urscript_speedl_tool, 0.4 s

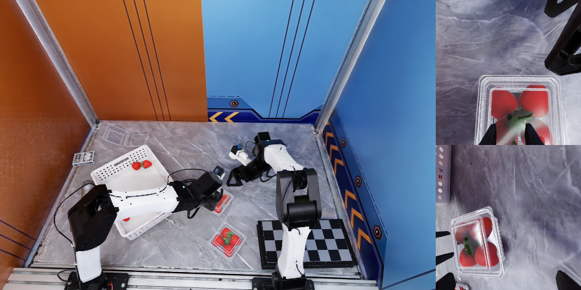R 67 835 506, -59 81 0, 65 48 59, 93. L -27 843 449, 31 80 51, 83 3 -56, 27. Camera 920, -1 77 64, 100 1 0

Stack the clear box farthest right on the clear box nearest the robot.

speedl(in_tool([-0.010, -0.030, 0.012, -0.27, -0.02, 0.50]), a=5) # right
rq_move(1) # right
speedl(in_tool([0.030, -0.099, -0.044, 0.25, 0.11, -0.42]), a=5) # left
rq_move(185) # left
